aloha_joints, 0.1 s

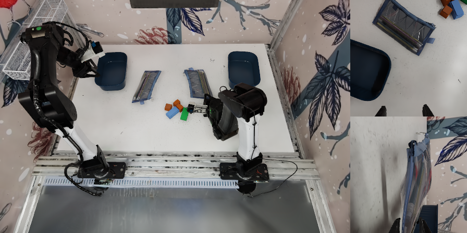R joints 28 117 18 81 17 -79, 367 -167 39, 94 17 -30, 31 -5 95, 18. L joints 16 102 109 -89 30 81, 354 318 253, 24 -44 -86, -92 -40 -5, 37. Camera -198 -36 882, 47 3 -88, 1 -100 -2
[0.273, 1.779, 1.897, -1.550, 0.531, 1.421, 0.40, 0.494, 2.040, 0.322, 1.417, 0.288, -1.385, 0.20]

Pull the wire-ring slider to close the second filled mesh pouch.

[0.273, 1.779, 1.897, -1.548, 0.531, 1.421, 0.40, 0.489, 1.860, 0.362, 1.072, 0.279, -1.347, 0.42]
